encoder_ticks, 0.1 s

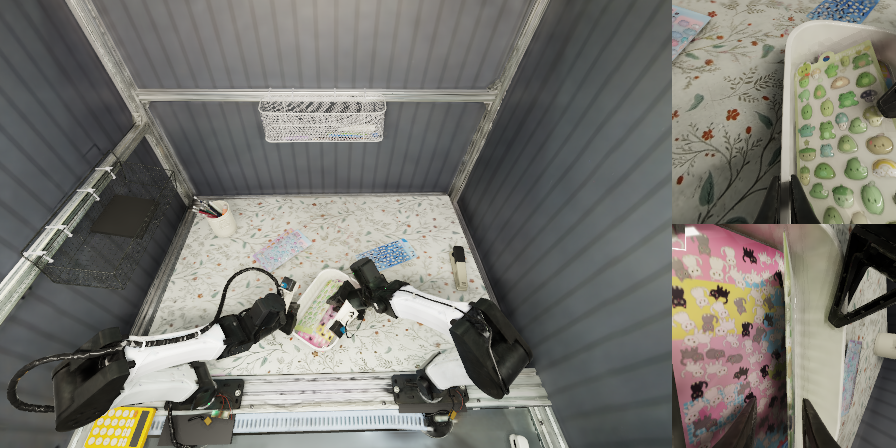R joints 36 80 37 -10 -28 -106, 217 -46 73, 15 69 -71, 41 61 68, 33. L joints -55 70 24 4 -14 -19, 217 69 66, 61 -45 -65, -52 -85 10, 6. Camera -126 -47 876, 64 -1 -77, -2 -100 0
2459,2961,2470,1935,1731,838,33,1424,2840,2316,2098,1889,1829,6

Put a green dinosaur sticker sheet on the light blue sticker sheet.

2465,2990,2476,1976,1749,846,20,1424,2840,2316,2098,1889,1829,0
